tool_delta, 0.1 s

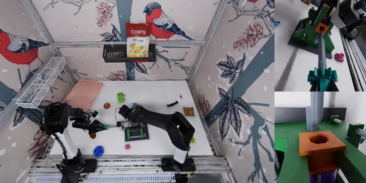R -27 798 365, -3 97 25, -11 -25 96, 32. L -241 800 344, 97 25 -5, 8 -47 -88, 17. Camera 881, -1 77 64, 100 1 0

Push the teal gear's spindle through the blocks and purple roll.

R500500500500500500468 L503503500499501497483
